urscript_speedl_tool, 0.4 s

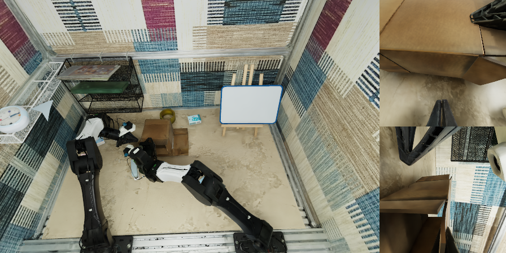R -225 802 551, -8 20 98, -1 -98 20, 3. L -314 851 585, 82 57 8, 10 -1 -100, 0. Camera 901, -2 79 62, 100 3 0

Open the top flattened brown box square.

speedl(in_tool([0.000, 0.024, 0.006, 0.00, 0.00, 0.00]), a=5) # right
rq_move(255) # right
speedl(in_tool([-0.002, 0.001, -0.003, 0.00, 0.00, -0.01]), a=5) # left
rq_move(255) # left
